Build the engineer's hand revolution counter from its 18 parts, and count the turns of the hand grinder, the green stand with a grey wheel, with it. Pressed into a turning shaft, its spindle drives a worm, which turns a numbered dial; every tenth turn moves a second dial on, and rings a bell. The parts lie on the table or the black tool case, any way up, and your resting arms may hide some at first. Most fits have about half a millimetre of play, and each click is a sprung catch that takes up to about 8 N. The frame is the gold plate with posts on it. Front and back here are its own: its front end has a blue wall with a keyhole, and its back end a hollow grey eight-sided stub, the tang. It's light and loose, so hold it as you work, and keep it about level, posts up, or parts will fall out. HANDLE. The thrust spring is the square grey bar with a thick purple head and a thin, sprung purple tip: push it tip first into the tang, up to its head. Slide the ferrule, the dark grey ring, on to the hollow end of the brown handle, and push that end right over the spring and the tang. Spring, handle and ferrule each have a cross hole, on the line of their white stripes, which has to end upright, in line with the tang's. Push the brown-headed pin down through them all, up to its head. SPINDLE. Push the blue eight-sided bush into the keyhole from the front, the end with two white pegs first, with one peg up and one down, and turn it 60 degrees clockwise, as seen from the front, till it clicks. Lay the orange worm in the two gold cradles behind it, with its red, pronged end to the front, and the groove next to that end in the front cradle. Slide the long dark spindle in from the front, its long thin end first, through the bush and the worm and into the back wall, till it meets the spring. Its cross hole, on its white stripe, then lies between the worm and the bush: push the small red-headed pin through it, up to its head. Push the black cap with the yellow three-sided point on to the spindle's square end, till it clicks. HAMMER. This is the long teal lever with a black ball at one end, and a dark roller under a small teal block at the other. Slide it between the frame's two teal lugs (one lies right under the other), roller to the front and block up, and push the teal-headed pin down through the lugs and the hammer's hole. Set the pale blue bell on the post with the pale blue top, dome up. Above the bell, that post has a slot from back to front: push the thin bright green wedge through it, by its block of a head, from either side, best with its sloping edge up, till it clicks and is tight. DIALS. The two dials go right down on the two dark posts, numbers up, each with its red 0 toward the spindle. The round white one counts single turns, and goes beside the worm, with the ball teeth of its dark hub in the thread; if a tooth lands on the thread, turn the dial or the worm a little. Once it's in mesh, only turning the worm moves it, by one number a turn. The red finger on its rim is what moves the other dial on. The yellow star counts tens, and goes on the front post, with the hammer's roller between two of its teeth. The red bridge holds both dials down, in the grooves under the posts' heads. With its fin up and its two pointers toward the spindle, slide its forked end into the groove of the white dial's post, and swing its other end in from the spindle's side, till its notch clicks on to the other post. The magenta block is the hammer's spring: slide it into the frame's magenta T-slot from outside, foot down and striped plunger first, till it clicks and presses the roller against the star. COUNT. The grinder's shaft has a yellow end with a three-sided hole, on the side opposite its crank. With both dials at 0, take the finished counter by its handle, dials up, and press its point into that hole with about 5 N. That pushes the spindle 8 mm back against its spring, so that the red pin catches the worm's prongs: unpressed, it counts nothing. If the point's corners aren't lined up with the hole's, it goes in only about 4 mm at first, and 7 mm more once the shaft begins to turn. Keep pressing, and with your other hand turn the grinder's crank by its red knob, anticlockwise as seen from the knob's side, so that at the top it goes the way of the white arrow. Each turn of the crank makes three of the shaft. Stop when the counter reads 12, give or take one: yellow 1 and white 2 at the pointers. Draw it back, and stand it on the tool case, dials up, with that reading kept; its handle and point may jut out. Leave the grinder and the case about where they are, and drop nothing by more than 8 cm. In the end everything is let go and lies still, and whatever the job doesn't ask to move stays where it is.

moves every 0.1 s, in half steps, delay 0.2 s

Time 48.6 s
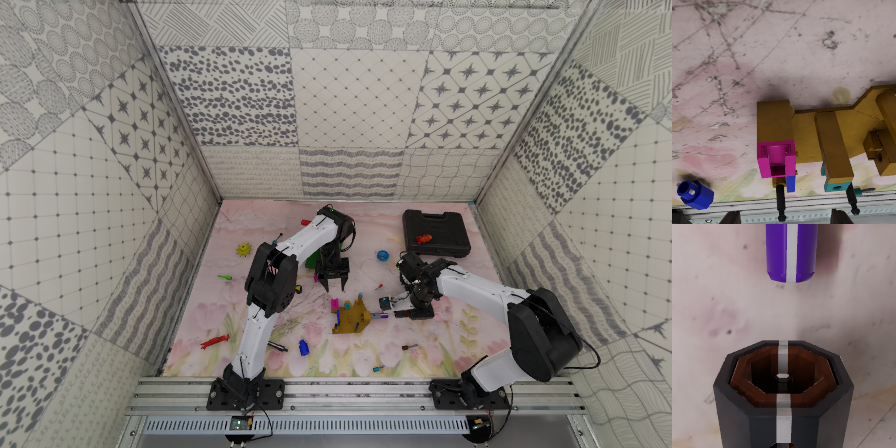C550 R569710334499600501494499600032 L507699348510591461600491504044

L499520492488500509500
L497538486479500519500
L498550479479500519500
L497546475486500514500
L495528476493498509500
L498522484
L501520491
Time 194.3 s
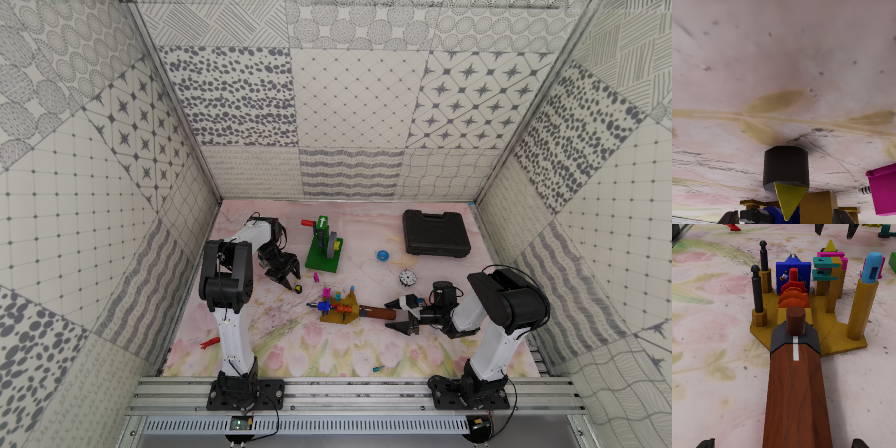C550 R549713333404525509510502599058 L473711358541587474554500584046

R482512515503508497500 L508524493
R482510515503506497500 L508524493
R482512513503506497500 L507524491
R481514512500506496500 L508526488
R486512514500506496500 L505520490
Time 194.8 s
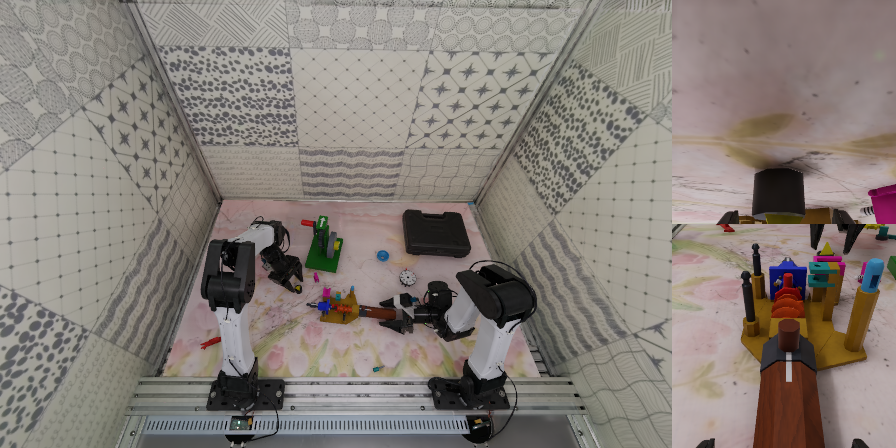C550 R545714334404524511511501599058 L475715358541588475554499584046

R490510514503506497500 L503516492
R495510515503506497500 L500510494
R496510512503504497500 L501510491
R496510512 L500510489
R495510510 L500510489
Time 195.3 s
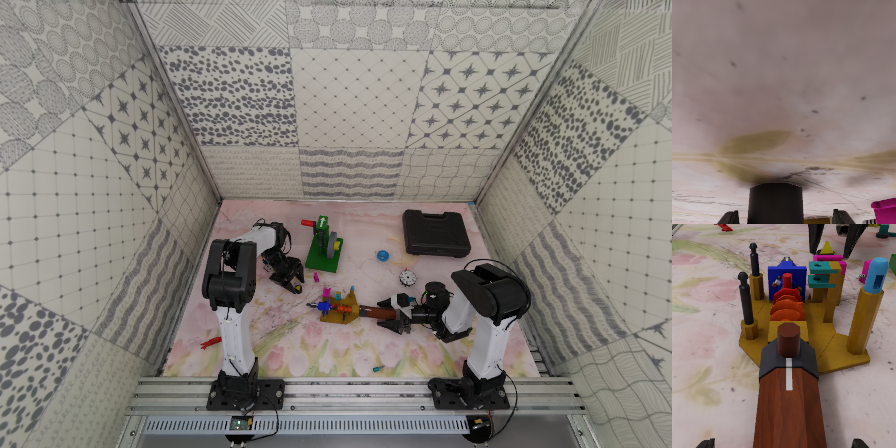C550 R544714334404525511512502599058 L476717358541588475554498584046

R495510510 L499508492
R498506505 L500504496
R500502504
hold
R500500500502500499460 L499500498500502500460
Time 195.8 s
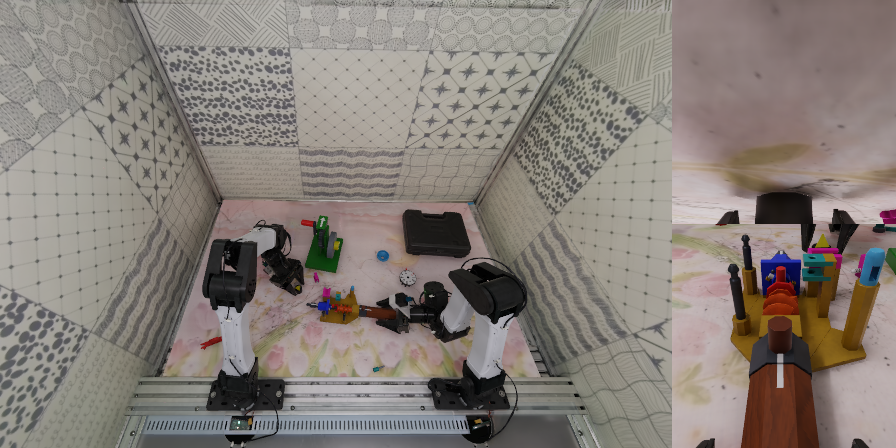C550 R543716335404526513513501599058 L476718357542587474553501585046

R500500500500500500460 L500500500500502500460
R500500500500500500461 L500500500500502500476
R499500498500500500468 L500500500500502500478
R499500498500500500468 L500500500502502499478
R499500498500500500468 L500500500500502500478
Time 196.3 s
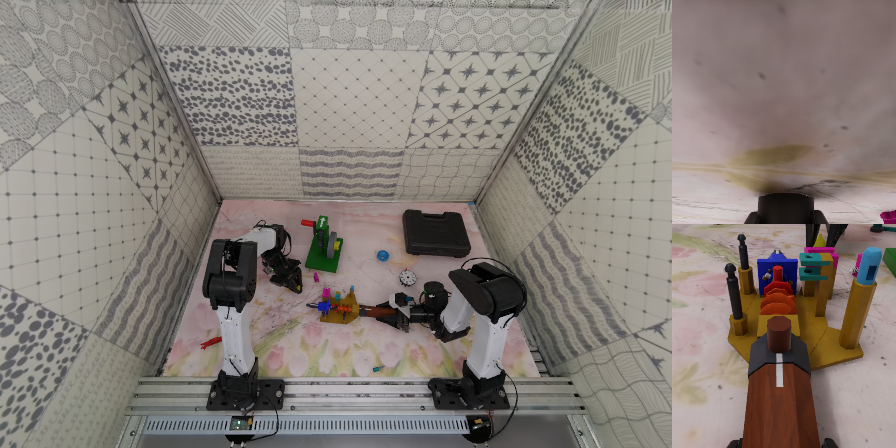C550 R543716336404526513514501599032 L476718357542587474552501585024

hold
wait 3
L499476498506508500490
L499454498512514498490
L500452500531530490490
L500448506550544485490
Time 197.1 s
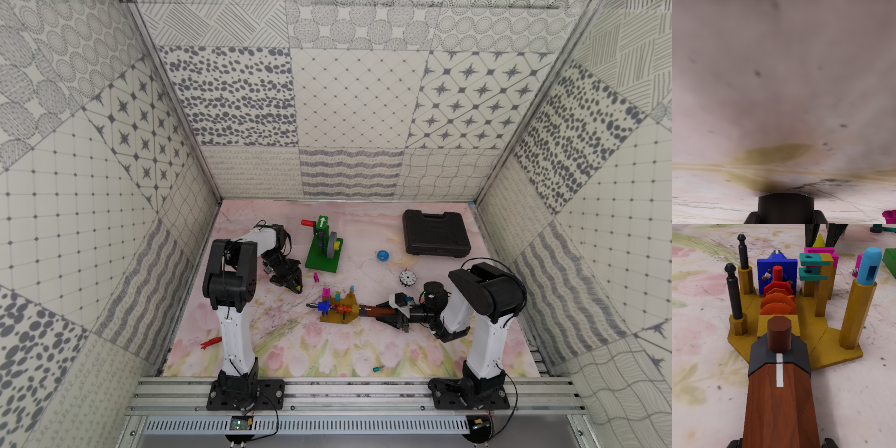C550 R543716336404526513514500599032 L476718356541587473554500584024

L500452504566556481490
L501460504569560480490
L502468506572564477490
L502472510574566476490
L502472510574564476490
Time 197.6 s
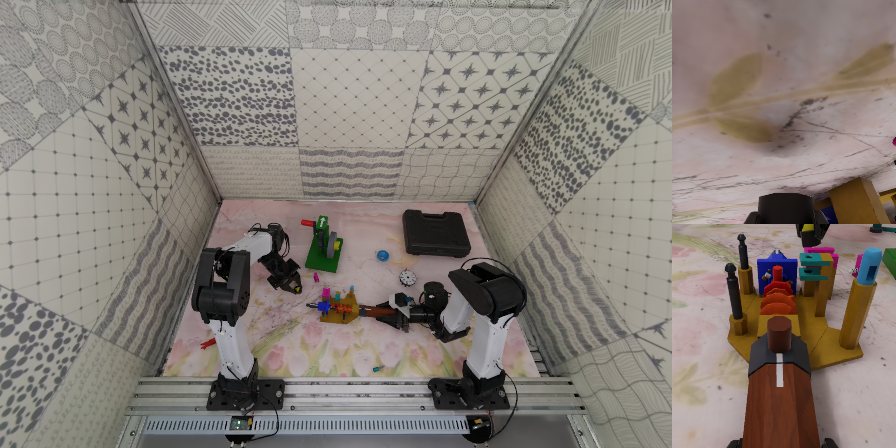C550 R543716336405526513514500599032 L476712353543589482574476563024

L501472513574560476490
L501470515572558477490
L504472516572558477490
L506472515572558477490
L505474513574558476490
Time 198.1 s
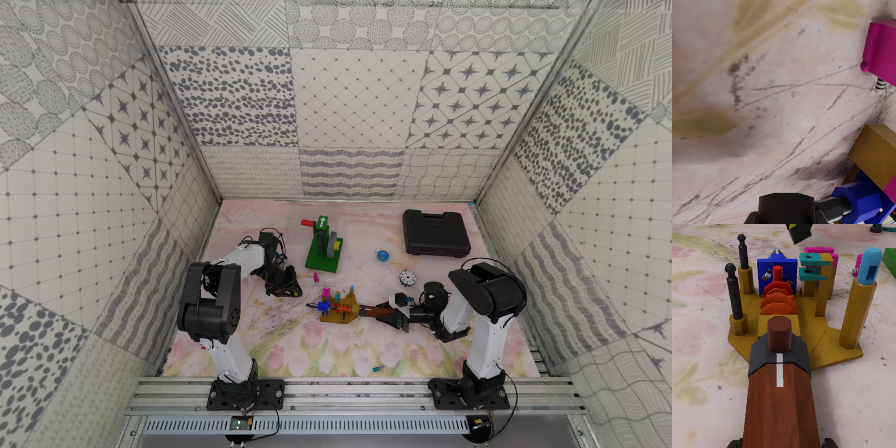C550 R543716336405526513514500599032 L476711350551586494585451519024

L504472511574558476490
L504472511576560475490
L504474511577560473490
L505476509577562473490
L506476504575560473490
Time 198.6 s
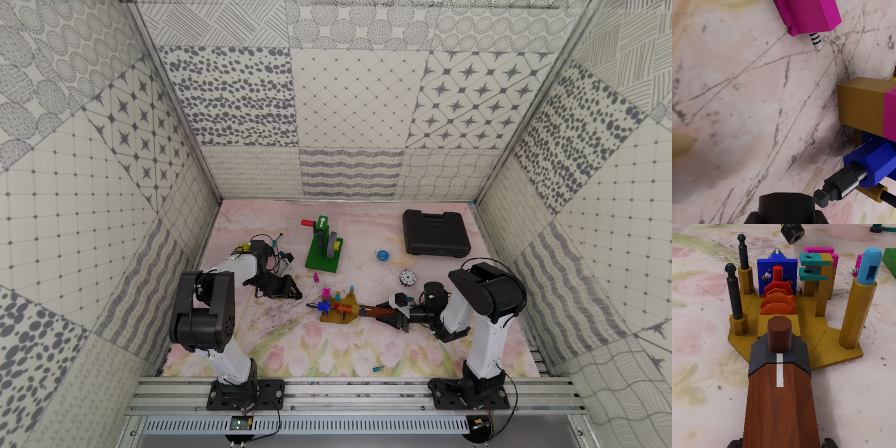C550 R543716336405526513514500599032 L476711348562578502576441473024

L508478503574560476490
L506484500572558475490
L506488498569556474490
L502494495564552476490
L503492492560550477490
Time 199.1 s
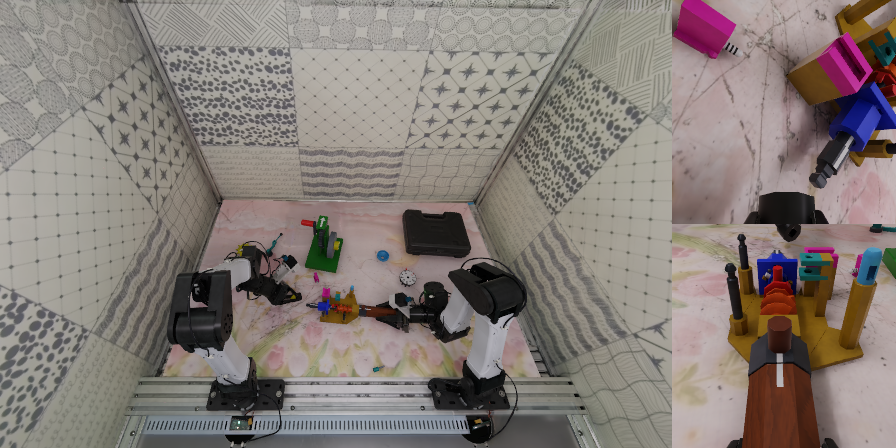C550 R543716336405526513514500599032 L476710347573568504550450429024

L505492492555546477490
L504490494552542478490
L504488499548536480490
L501486504544532481490
L500484506540528482490
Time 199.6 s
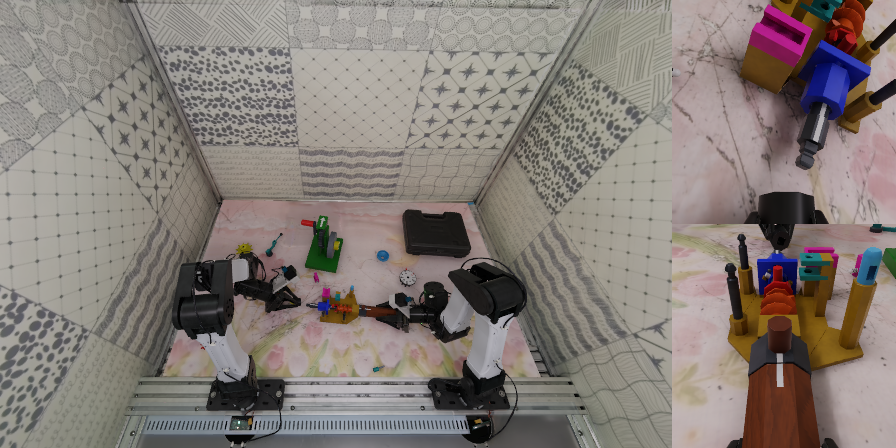C550 R543716336405526513514500599032 L476713344581559498520469407024

L500486506536524482490
L501486504530520484490
L501486504527516486490
L500486506523514487490
L500484506523512487490
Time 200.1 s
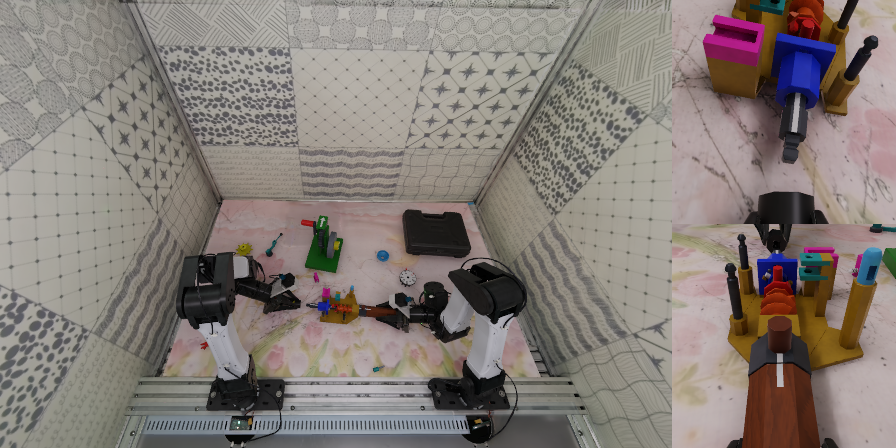C550 R543716336405526513514500599032 L477714343584554493501486401024

L501488508520510486490
L503490507518508487490
L509496507513504489490
L515500507509502490490
L514496508507498491490
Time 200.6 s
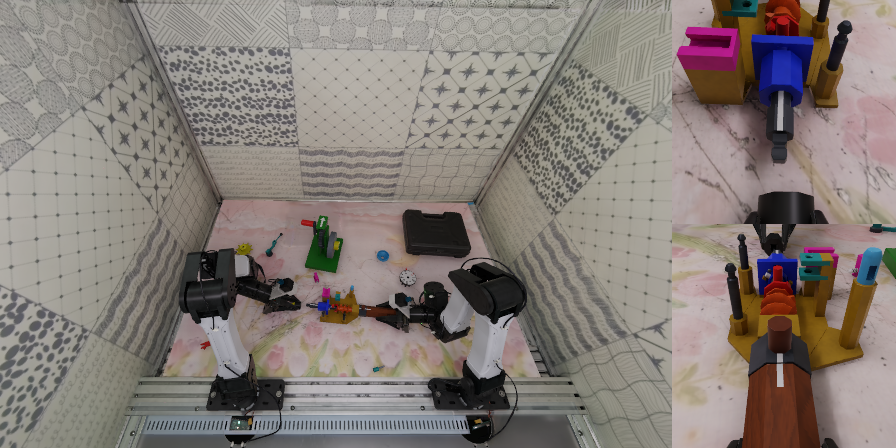C550 R543716336405526513514500599032 L477715342585551490491496401024

L511494507505498492490
L507490506503496492490
L506490504503496492490
L506490504503496492490
L506490504502496493490
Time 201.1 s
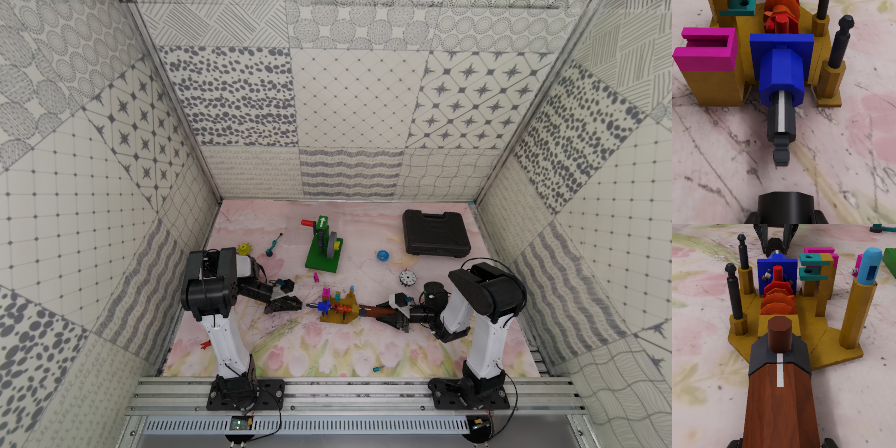C550 R543716336405526513514500599032 L478716343586551490489498401024

L504490505502496495490
L503492503
L501494502
L501494502
L500494504
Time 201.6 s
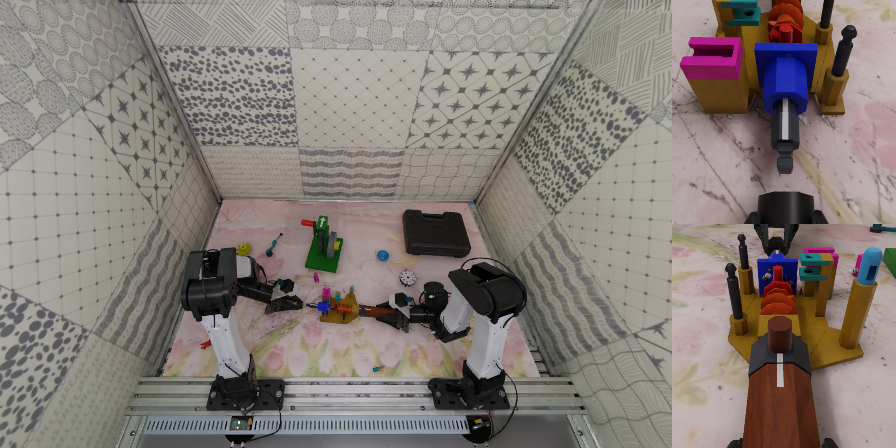C550 R543716336405526513514500599032 L478715343587548491491499400024

L499496503
L499496503
L499496503
hold
hold
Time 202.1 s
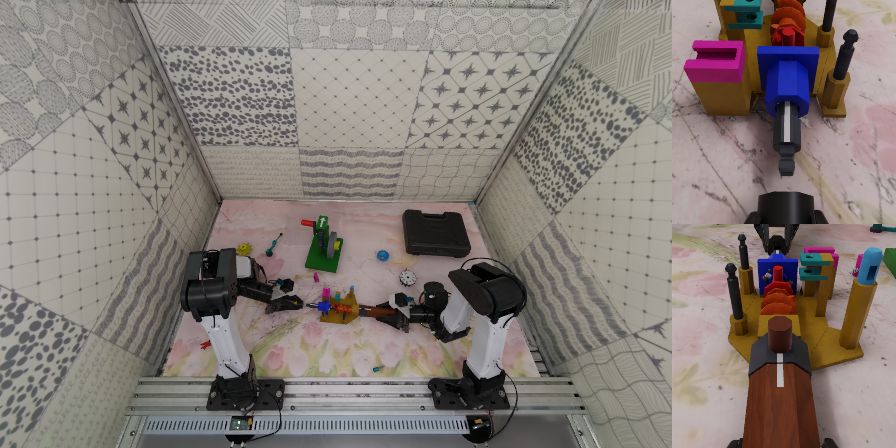C550 R543716336404526513514500599032 L479715343587548492491500400024

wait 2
L506500498499502498490
L512498498501502497490
L512498498
L512498498
L512498498
L508498499
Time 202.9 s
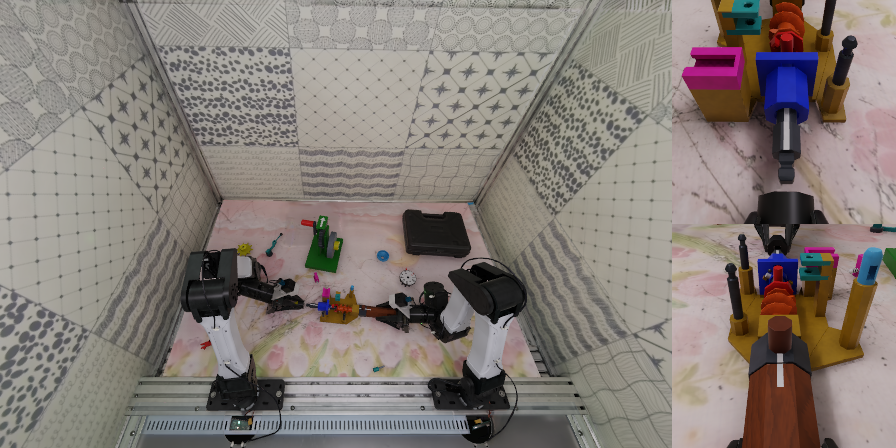C550 R543716336404526513514500599032 L480715343587548492491500400024

L506498500
hold
hold
hold
hold
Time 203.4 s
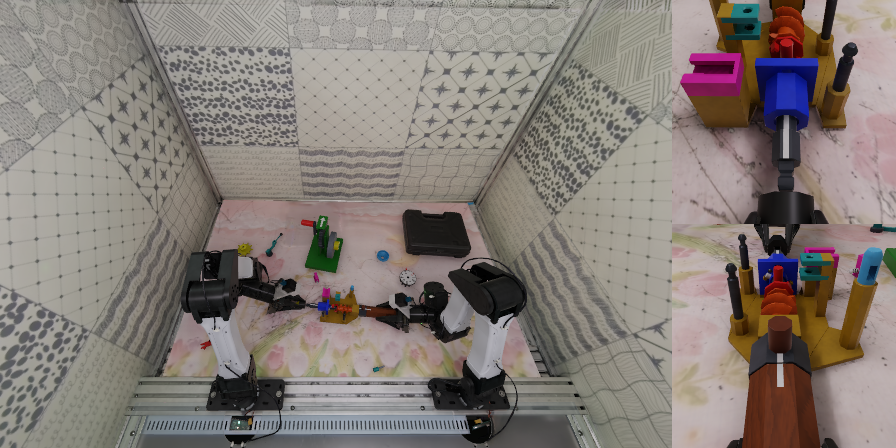C550 R543716336404526513514500599032 L480714343587548492491500400024

hold
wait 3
L502502499501500497490
L504502499
L504502499
L504500499
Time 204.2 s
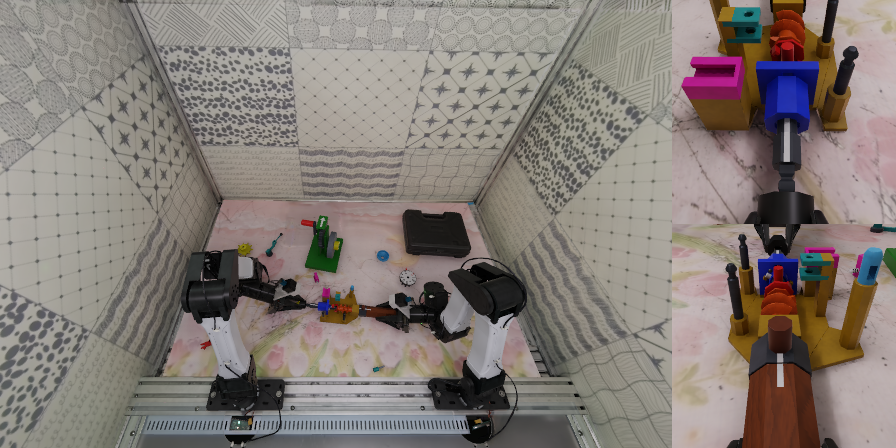C550 R543716336404526513514500599032 L481714343588547492491501400024

L504502499
L502502499
L503502501
L503502503
L503500503
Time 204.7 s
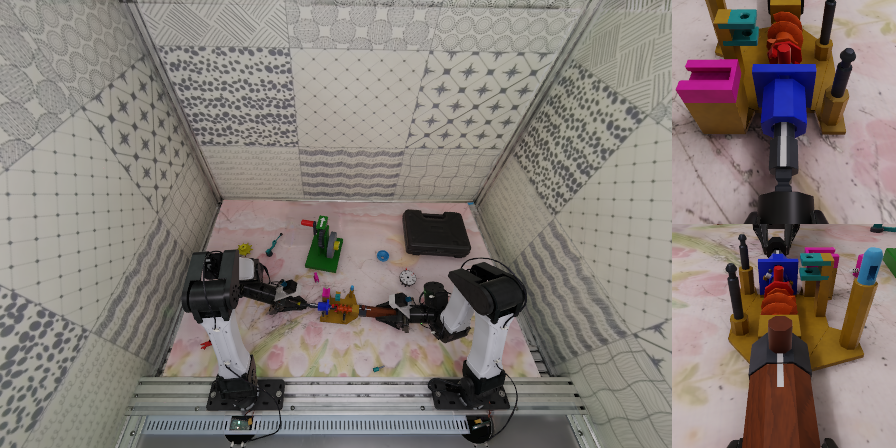C550 R543716336404526513514500599032 L482715343588546492491501400024

L503498503
L503496503
L503496501
L502496499
hold
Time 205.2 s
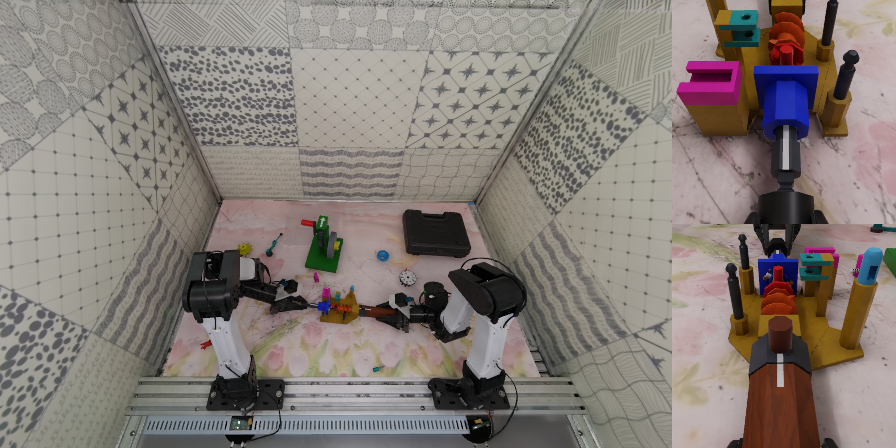C550 R543716336404526513514500599032 L482715343588546492491501400024

L502500499
hold
hold
hold
hold
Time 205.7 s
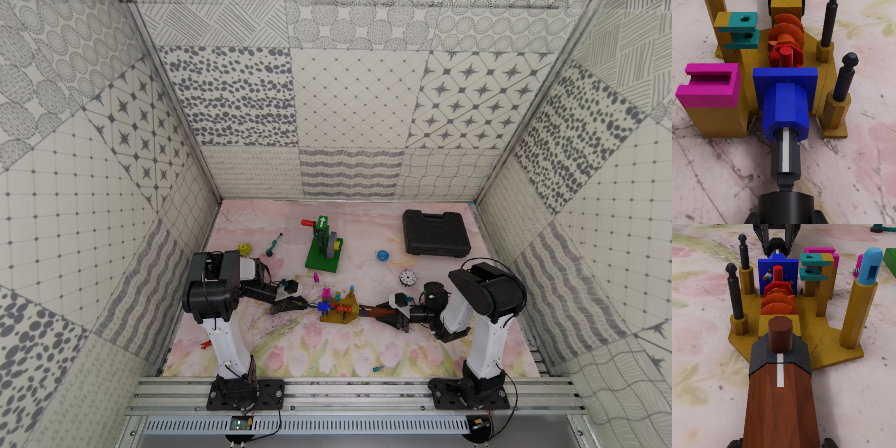C550 R543716336404526513514500599032 L482714343588547492491501400024

hold
L506500500
L513500499
L515500499
L515498501
R500506500497500499490 L516494498499500496490
R501510497495500498490 L519490495499502492490
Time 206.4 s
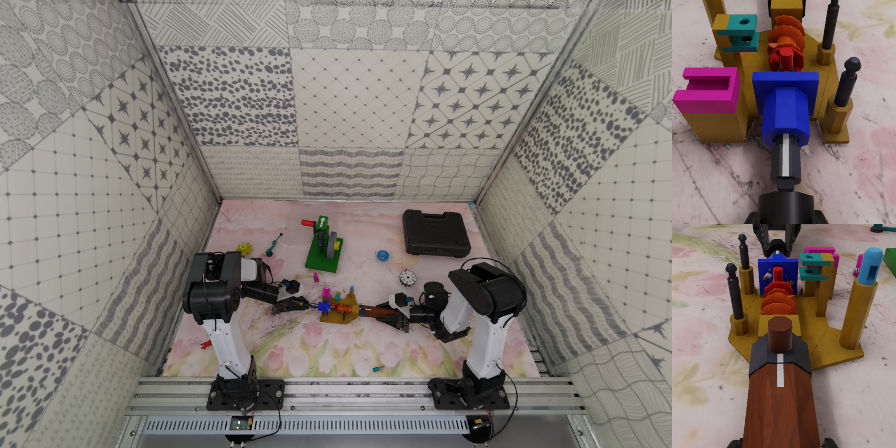C550 R543716336404526513514501599032 L484715343588547492491501400024

R500516494492502495490 L519486493498502490490
R499522492489502493490 L521484492498502488490
R499520492490500495490 L521482492495500487490
R496516491492500495490 L522478491494500485490
R493514492492498497490 L524474491495500481490
